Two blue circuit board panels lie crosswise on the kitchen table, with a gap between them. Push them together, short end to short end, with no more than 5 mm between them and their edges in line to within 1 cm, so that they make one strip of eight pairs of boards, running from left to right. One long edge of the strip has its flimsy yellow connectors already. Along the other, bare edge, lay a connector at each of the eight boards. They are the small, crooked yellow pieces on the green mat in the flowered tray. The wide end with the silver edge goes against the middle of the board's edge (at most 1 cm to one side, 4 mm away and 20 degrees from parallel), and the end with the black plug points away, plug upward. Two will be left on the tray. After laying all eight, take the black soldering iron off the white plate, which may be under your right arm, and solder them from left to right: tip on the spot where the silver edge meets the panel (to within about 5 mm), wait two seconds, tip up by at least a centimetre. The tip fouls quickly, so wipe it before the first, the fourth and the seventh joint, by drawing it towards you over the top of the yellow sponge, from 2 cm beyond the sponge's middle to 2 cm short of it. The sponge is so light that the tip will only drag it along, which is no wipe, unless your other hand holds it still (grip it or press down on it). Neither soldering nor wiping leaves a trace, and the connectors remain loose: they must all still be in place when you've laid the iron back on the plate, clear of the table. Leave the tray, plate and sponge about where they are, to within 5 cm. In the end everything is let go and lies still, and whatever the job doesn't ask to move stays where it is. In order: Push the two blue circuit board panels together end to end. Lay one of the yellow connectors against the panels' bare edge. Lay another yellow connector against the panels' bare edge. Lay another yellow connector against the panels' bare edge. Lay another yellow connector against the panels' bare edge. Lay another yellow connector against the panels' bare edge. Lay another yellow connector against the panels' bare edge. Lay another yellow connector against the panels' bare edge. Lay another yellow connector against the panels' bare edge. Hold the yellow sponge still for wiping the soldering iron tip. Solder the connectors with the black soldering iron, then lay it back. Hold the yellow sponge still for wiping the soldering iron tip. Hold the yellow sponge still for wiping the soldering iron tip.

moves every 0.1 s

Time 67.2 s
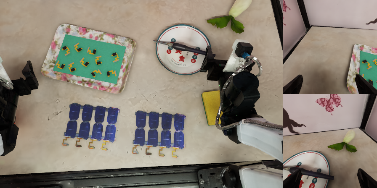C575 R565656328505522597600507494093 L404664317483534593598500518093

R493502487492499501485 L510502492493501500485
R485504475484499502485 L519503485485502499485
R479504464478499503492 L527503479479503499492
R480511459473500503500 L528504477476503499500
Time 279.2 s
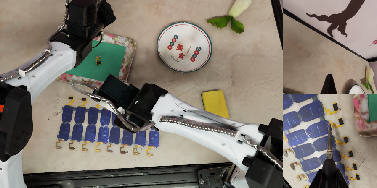C575 R491672279478597509541501591023 L475659368527546585576436511000

R501506499 L500503500
R500505500499501498490 L499503500
R500504500 L500502500
R500503500 L500501499
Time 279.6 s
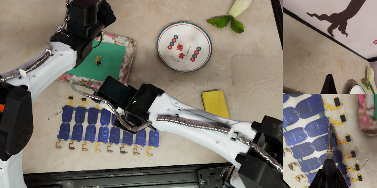C575 R491675279481598508541501591023 L475660368527546584576436511000

R499501501
R499501501500500500490
hold
hold
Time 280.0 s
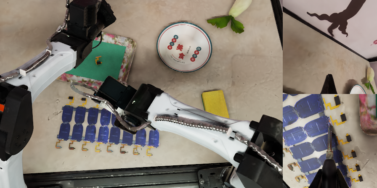C575 R492675279482598507542501591023 L475660368527547584576436511000

hold
hold
hold
hold
hold
hold
hold
hold
R500500500
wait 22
R500495500
R499491501501500502490
R498485501502500503490
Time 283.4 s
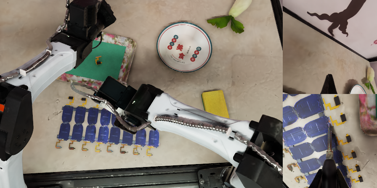C575 R491676279481598507542501591023 L475660368527547584576436511000

R497480502503500505490
R497479502503500505490
R497481502503500505490
R498487501502500503490
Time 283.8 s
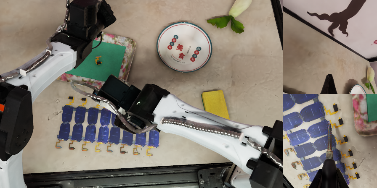C575 R491671279478597510541500591023 L475660368527547584576436511000

R499491501
R503494501
R506494501502500502490
R512494501502500502490
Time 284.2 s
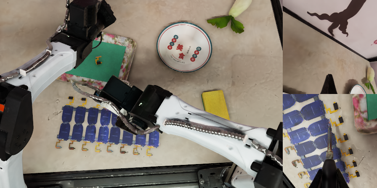C575 R493671278478597510541500591023 L475660368527547584576436511000

R514493501502500503490
R515493504503500503490
R515493506503500503490
R508494507502500503490
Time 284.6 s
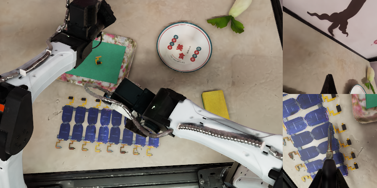C575 R499670277478597511542500591023 L475660368527547584576436511000

R506494507502499503490
R505494506502499503490
R504497504501499502490
R500498504
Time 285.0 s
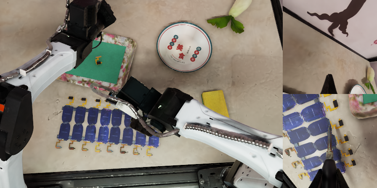C575 R501670278478597511541499591023 L475660368527547584576436511000

R498501504500500501490
R498504503499500500490
R498506503
R498508503498500499490
R499508503
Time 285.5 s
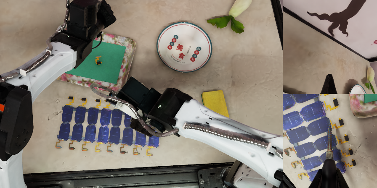C575 R502671278479597511541499591023 L475660368527547584576436511000

R499508503
R498505503
R498504503
R498503504
R497503504
R497503504
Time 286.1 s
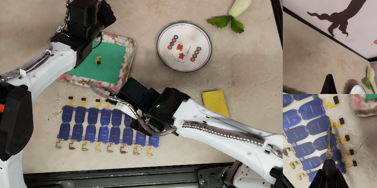C575 R502672278480597510541499591023 L475660368527547584576436511000

R497502503
R497500502
R497498501
R498498501
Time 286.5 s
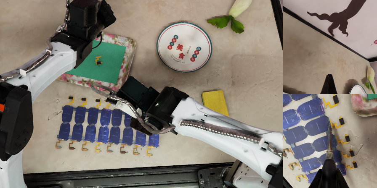C575 R502674278480597509541500591023 L475660368527547584576436511000

R498498501
R499498501
R499498501
R499498501
R499498501
R499498501
R499498501
hold
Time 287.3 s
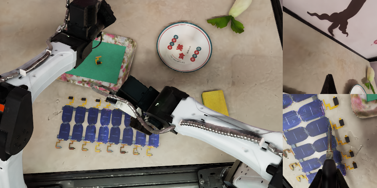C575 R501673278479597509541500591023 L475660368527547584576436511000

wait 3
R501501500
R502502500499500499490
R502504500
R502506499498500498490
R502507498498500497490
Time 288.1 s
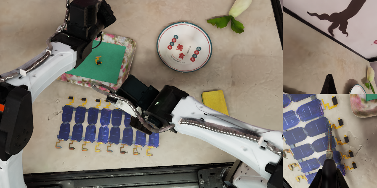C575 R501674279480597509542500591023 L475660368527547584576436511000

R502506498498500498490
R502505498
R502504498
R502504498
R502504498499500498490
R502504498
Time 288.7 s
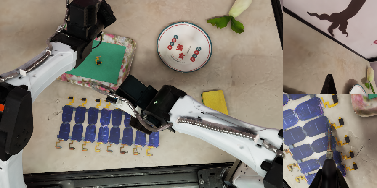C575 R501675279481598508542501591023 L475660368527547584576436511000

R502504498
R502502498
R501501499
R501501499
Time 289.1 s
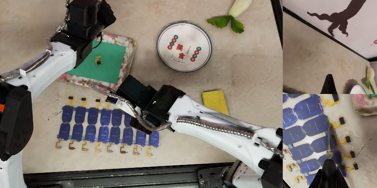C575 R502675279481598508542501591023 L475660368527547584576436511000

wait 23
R500496500501500501490
R499491501502500503490
R498486501503500504490
R497481502504500506490
R497479502504499506490
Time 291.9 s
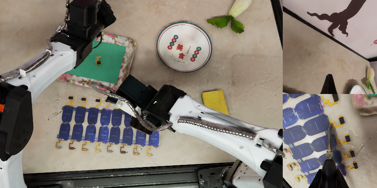C575 R502674278481598508542501591023 L475660368527547584576436511000

R496479503505500507490
R497484502504500505490
R497487502503500504490
R502489501503500504490
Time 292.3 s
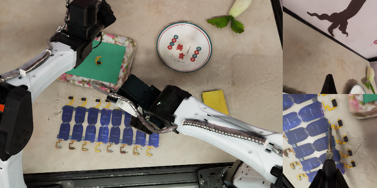C575 R501672279478597510542500591023 L475660368527547584576436511000

R505490501504500504490
R512491500504500504490
R518494500503499503490
R521497500
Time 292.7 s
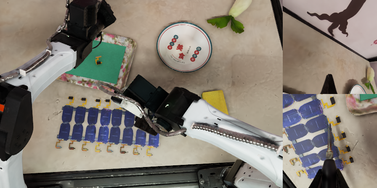C575 R505670279477597512542499591023 L475660368527547584576436511000

R521497501
R514498499
R511497499
R509498497
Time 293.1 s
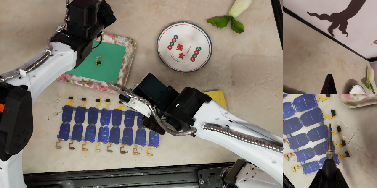C575 R509670279477596513542498591023 L475660368527547584576436511000

R509501497500499501490
R506503496499499501490
R503505497498499500490
R504508496
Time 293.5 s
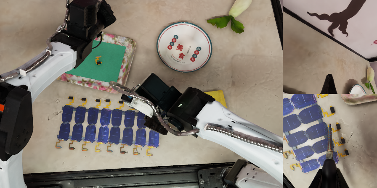C575 R511670279477597513542498591023 L475660368527547584576436511000

R504509496497500499490
R504511496496500499490
R503510496497500499490
R503509497497500499490
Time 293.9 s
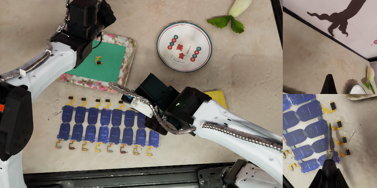C575 R511672279480597511542498591023 L475660368527547584576436511000

R502506497
R502505497
R502503497
R502502497
R502502497
R502502497
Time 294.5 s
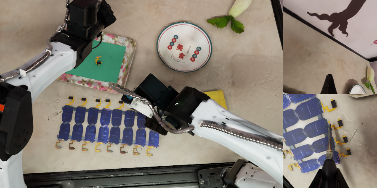C575 R512673278481598510542499591023 L475660368527547584576436511000

R501502498
hold
hold
hold
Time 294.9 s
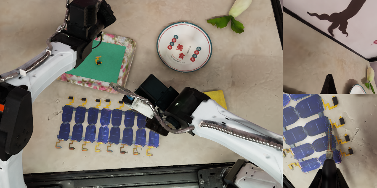C575 R512674278481598508542500591023 L475660368527547584576436511000

hold
R499498501
R499498501
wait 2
R501501500
R501503500499500499490
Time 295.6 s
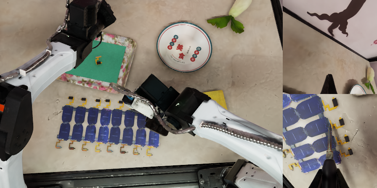C575 R512674278480598509541500591023 L475660368527547584576436511000

R502505500
R501505500
R501505499
R501506499
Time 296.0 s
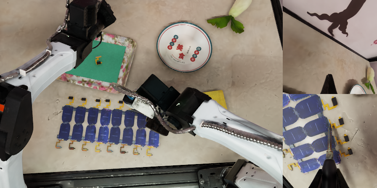C575 R512674278480598509542500591023 L475660368527547584576436511000

R501506499
R501505499498500498490
R500505499
R500505499
R500504499
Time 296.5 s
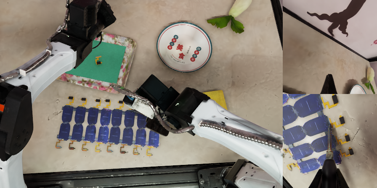C575 R512675278481598508542501591023 L475660368527547584576436511000

R500502500
hold
hold
hold
hold
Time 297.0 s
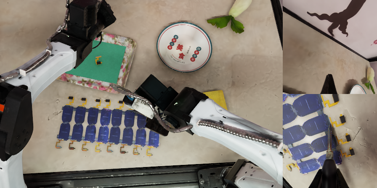C575 R512676278481598507541501591023 L475660368527547584576436511000

hold
hold
hold
hold
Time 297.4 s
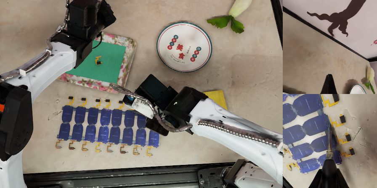C575 R512675278482598507541501591023 L475660368527547584576436511000

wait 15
R499495501501500502490
R498491502503500503490
R497486502504500504490
R496481503505499506490
R496481503505499506490
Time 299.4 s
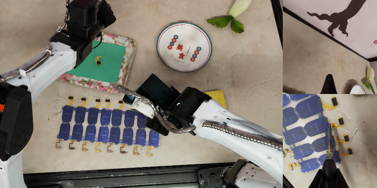C575 R512674278480598509542500591023 L475660368527547584576436511000

R497483502505499505490
R498488501503500504490
R499491501502500503490
R512488502 L512501496500502500500
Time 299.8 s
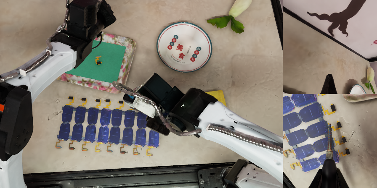C575 R511670278476597512542499591023 L475660368527547584576436511000

R525484504 L523502491500504500500
R538485504501499501490 L534502486500507500500
R544492501 L544502481499509500500
R545502495498496497490 L543502481499508500500
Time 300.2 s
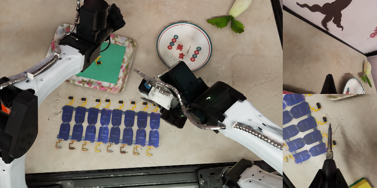C575 R522664284474595516546498589023 L485660363532547582577436506000

R546507492496495496490 L540503481500508500500
R545507492496494497490 L538502481500507500500
R544505493496494498490 L537502481500507500500
R544505493496493498490 L537502480500507500500
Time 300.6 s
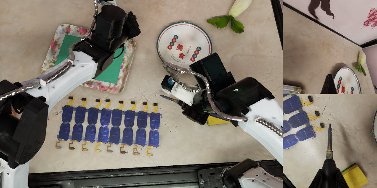C575 R537665286476596515547498588023 L498661357540547579577436499000

R543505492496493498490 L538502478500508500500
R541506491496492498490 L536502479500507500500
R540505490496492499490 L536502477500507500500
R540505490496492499490 L536502476500508500500
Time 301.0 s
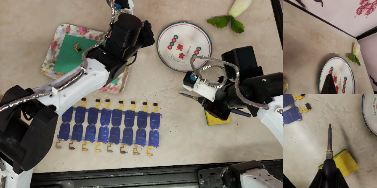C575 R552665288479597513547498588023 L510661349546547575577436493000

R538504491496492500490 L535502476500507500500
R537504492496492500490 L535502475500508500500
R537503494496492500490 L535502474500508500500
R535501497497492500490 L534502474500507500500
